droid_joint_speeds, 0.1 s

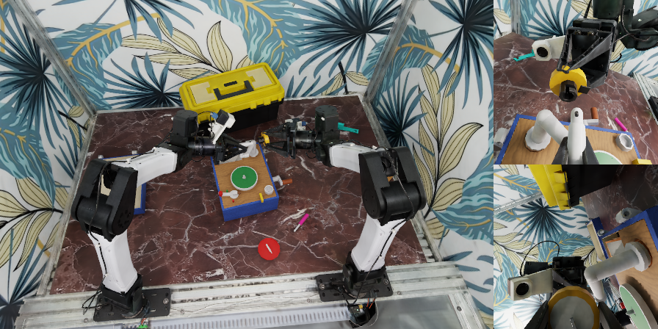R joints 6 104 57 22 -65 86, 409 -104 181, 28 94 -18, -36 -7 -93, 43. L joints -24 111 71 12 58 5, 385 -23 176, 6 -97 -25, -93 -15 34, 13. Camera -139 -7 882, 55 -3 -84, -8 -100 -1

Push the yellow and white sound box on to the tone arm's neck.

[0.09, -0.10, -0.14, 0.17, 0.24, 0.18, 1.00, 0.00, 0.00, 0.00, 0.00, 0.00, 0.00, 1.00]
